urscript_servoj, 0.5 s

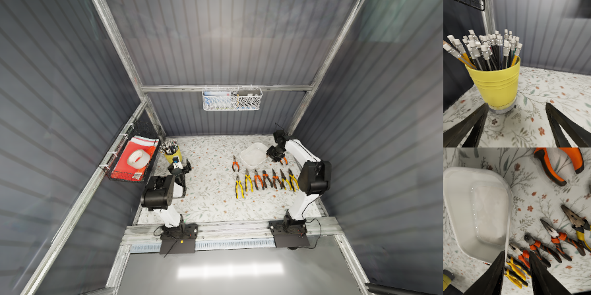R joints 0 106 89 -60 -3 49, 399 -285 125, 20 7 -98, -72 -67 -20, 35. L joints 1 99 19 70 -11 -3, 401 344 117, 96 21 -16, 22 -97 4, 89. Camera -119 76 884, 64 -2 -77, -4 -100 0
servoj([0.0087, 1.8584, 1.5570, -1.0432, -0.0589, 0.8574]) # right
rq_move(155) # right
servoj([0.0199, 1.7233, 0.3383, 1.2276, -0.1999, -0.0596]) # left
rq_move(0) # left

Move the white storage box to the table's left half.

servoj([0.0646, 1.8914, 1.6087, -1.0512, -0.0527, 1.0261]) # right
rq_move(156) # right
